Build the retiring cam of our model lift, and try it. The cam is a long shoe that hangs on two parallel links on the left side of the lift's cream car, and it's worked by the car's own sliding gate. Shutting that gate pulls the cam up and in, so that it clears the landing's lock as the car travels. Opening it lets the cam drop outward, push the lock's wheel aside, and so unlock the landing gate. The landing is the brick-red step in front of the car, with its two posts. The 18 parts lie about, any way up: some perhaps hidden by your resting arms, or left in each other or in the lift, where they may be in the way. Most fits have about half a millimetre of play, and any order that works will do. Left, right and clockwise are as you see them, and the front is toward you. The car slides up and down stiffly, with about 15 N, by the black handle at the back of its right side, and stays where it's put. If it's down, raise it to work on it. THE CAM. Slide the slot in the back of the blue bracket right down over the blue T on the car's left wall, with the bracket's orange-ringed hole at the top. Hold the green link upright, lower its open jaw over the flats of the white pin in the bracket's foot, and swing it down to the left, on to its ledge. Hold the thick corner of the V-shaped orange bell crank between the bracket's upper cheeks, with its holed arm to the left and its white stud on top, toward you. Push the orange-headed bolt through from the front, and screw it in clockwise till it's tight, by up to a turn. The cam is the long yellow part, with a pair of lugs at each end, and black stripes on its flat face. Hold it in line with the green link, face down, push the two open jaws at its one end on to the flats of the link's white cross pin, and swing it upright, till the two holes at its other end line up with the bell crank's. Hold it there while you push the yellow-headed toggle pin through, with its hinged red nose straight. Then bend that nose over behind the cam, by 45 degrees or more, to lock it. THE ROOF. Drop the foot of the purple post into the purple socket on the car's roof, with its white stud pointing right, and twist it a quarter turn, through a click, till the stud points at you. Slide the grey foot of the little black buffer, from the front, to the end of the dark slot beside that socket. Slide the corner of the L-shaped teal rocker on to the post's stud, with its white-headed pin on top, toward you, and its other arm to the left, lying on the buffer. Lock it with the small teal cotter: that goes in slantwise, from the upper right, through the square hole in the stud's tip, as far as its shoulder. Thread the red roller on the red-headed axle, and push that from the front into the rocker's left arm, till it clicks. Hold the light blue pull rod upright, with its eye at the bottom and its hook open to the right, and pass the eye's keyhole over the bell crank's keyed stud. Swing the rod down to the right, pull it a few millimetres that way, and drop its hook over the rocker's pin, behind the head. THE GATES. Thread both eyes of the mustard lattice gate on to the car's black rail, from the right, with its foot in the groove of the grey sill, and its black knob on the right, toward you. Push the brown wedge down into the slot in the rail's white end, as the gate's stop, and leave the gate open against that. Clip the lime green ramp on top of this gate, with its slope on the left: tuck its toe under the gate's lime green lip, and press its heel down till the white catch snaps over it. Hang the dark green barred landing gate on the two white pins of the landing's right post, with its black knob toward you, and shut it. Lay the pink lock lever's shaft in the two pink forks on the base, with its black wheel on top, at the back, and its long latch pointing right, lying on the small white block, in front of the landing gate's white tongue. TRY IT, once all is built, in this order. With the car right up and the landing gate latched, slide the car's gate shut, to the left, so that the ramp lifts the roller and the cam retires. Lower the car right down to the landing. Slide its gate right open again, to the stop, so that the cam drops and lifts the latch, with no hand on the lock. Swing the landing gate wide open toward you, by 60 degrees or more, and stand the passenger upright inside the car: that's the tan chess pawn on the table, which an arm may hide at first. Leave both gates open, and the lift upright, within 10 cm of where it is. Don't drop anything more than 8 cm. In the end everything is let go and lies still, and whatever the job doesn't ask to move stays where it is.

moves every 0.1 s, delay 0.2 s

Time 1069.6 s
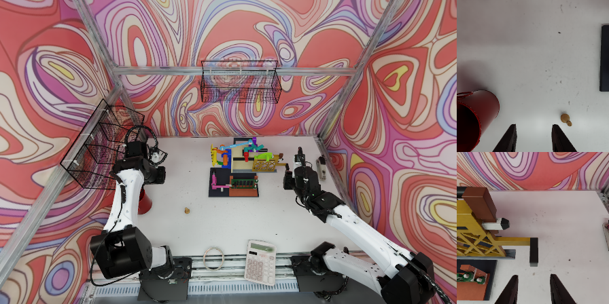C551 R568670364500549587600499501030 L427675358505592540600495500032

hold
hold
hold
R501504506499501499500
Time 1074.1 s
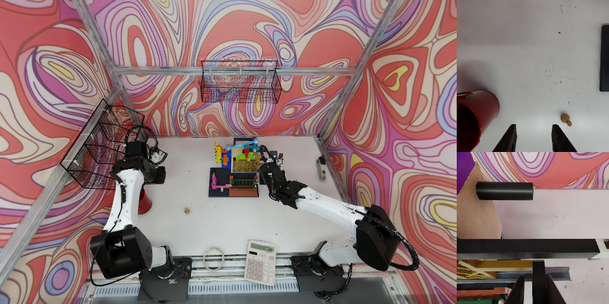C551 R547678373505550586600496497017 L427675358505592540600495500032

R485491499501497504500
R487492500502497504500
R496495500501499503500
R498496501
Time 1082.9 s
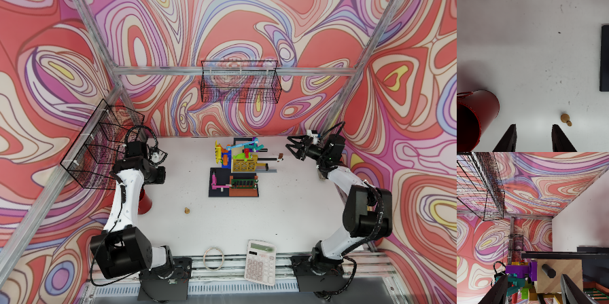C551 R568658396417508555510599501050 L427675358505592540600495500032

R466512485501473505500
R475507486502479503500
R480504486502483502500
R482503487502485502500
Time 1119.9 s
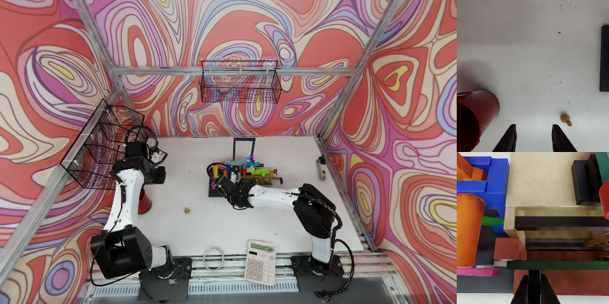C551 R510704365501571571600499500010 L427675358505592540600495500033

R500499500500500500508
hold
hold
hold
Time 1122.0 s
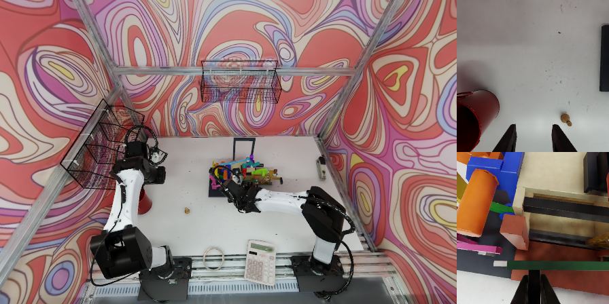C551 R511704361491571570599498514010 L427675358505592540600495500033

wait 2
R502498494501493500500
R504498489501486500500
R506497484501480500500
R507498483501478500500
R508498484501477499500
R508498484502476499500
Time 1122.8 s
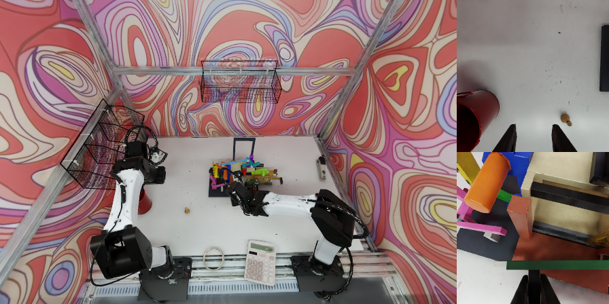C551 R513703356478571567595499532010 L427675358505592540600495500033

R509498485502476499500
R510498486502475499500
R511498487502475499500
R512498487502474499500
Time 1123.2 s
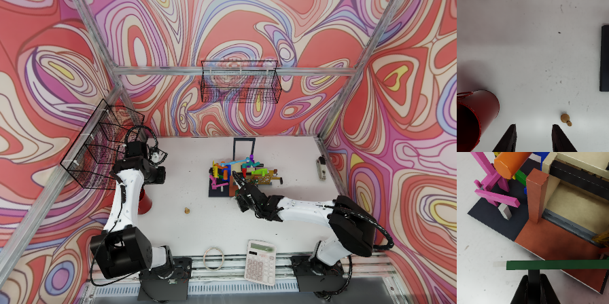C551 R517703350462571559583499555010 L427675358505592540600495500033

R513499488502474499500
R514499489502474499500
R514500490502474499500
R515500491502473499500
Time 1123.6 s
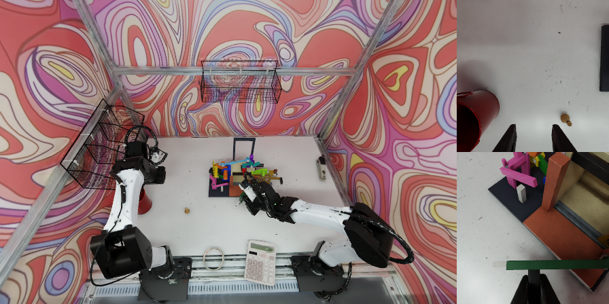C551 R522703346447571547566499575010 L427675358505592540600495500033

R516500492502473499500
R517500493502472499500
R518500494503472499500
R518500495503472499500
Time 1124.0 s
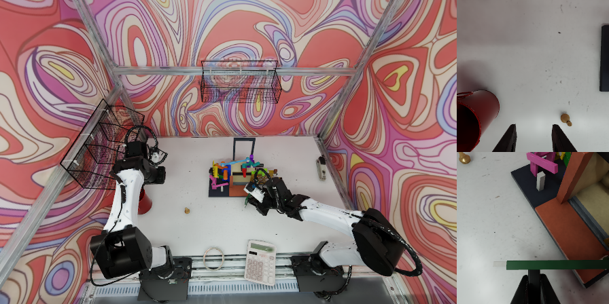C551 R528703343437571532544499590010 L427675358505592540600495500033

R518500497502472499500
R518500499501472499500
R512501500501480499500
R511502501501481499500
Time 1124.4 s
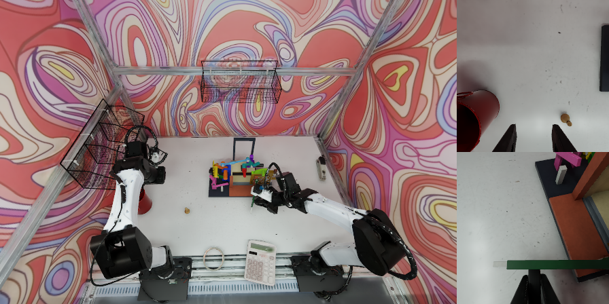C551 R535702342430570515520499598010 L427675358505592540600495500033

R510502502502483499500
R510501502500482499500
R507501502501486500500
R506501502501487500500
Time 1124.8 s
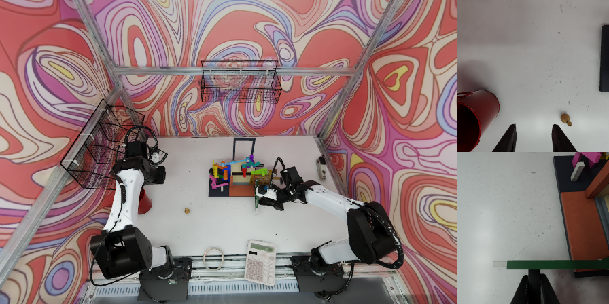C551 R539703342430571504503498600010 L427675358505592540600495500033

R505502503501488500500
R506501503500487501500
R506502503500486501500
R504501503500488501500
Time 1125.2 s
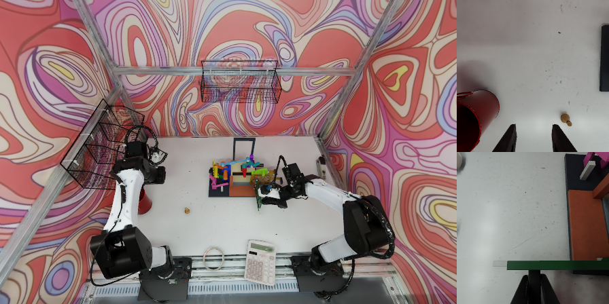C551 R542703342430572497493497600010 L427675358505592540600495500033

R501501502500492501500
R499501502500495501500
R497501502499496502500
R497501503499497502500
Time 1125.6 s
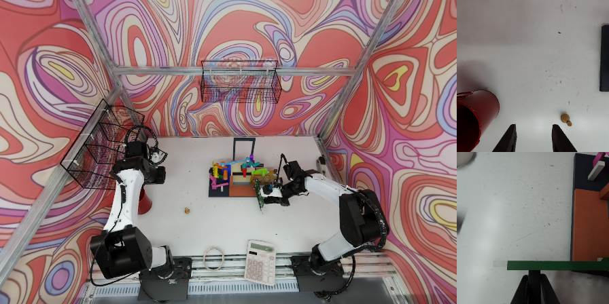C551 R543703342431572492486496599010 L427675358505592540600495500033

R497501503499497502500
R497501501
R497501502
R497500502
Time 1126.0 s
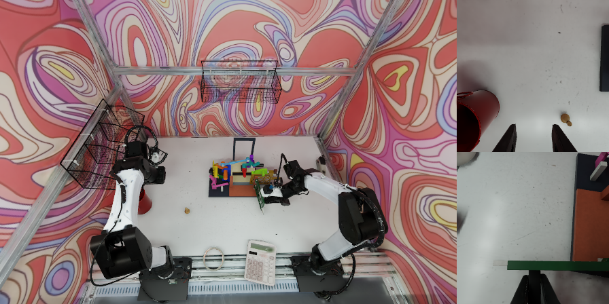C551 R544703342431572491484497599010 L427675358505592540600495500033

R498499502
R498498502
R498498502
R498498502
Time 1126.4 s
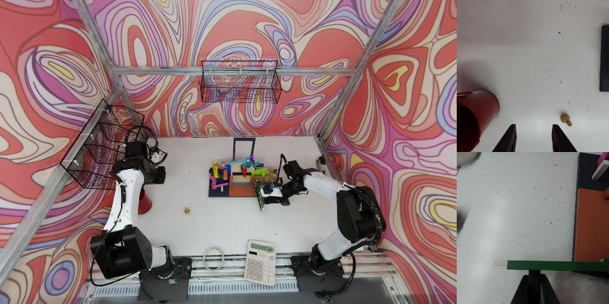C551 R544704342431571489483498599010 L427675358505592540600495500033

R498498502
R498498502501501501514
R498498502501501501513
R499499501500501500508
R501500497
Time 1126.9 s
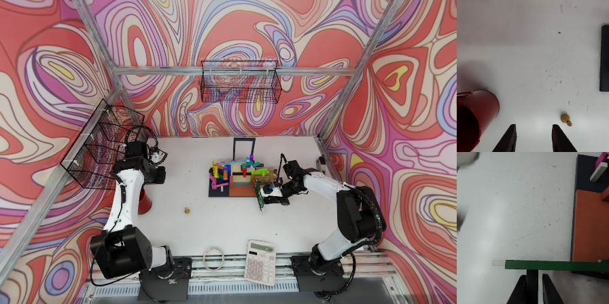C551 R543703343430571491483496598019 L427675358505592540600495500033

R501500497
R501500497
R501500497
R501500498
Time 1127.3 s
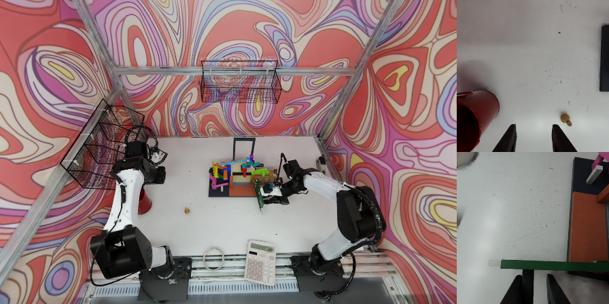C551 R543703344429570491483496599023 L427675358505592540600495500033

R501500498
hold
hold
R501500499
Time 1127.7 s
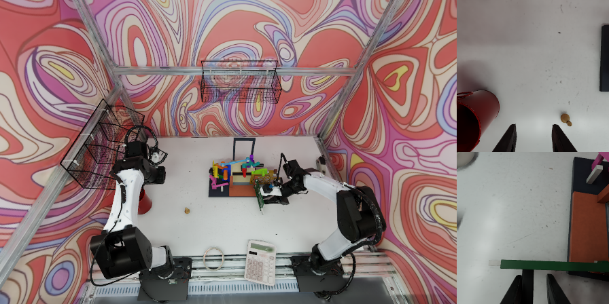C551 R543703343429570491484497599023 L427675358505592540600495500033

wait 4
R508493501
R515486502
R521480503
R525479502
R518486499
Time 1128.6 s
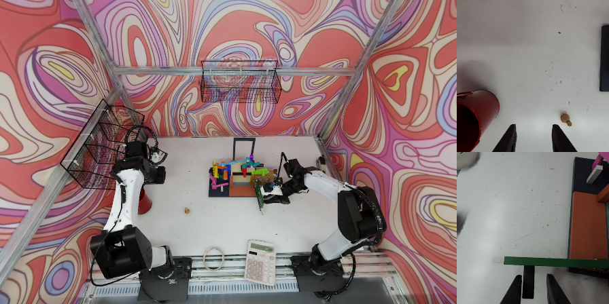C551 R544701344430571491484497599023 L427675358505592540600495500033

R510493496
R504499494499497500500
R502501495
R502500498
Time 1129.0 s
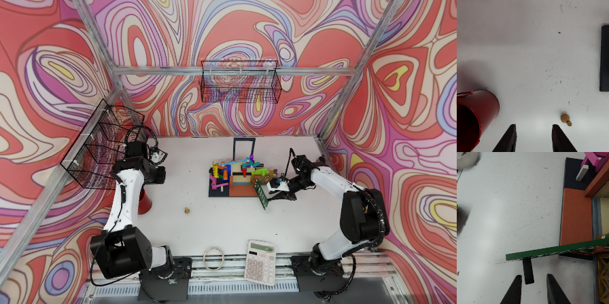C551 R550696345430571492485497599023 L427675358505592540600495500033

R502500499
hold
hold
hold
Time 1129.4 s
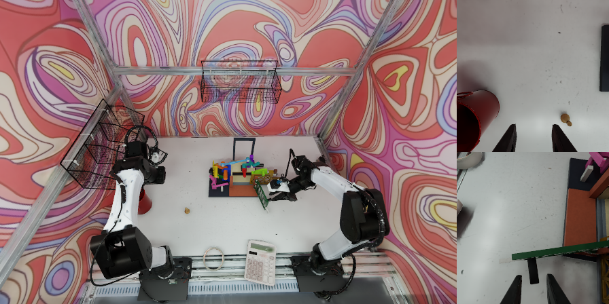C551 R550696344430571490483497599023 L427675358505592540600495500033

hold
hold
R500494498500500501511
R501488495501501502511
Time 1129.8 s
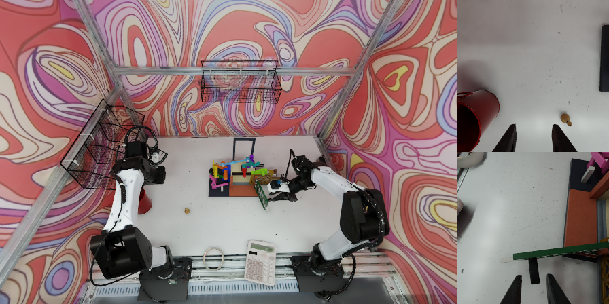C551 R550696344430571490483497598023 L427675358505592540600495500033

R493480486502501504506
R484474478503501506500
R476473470501500509500
R470477466498500511500
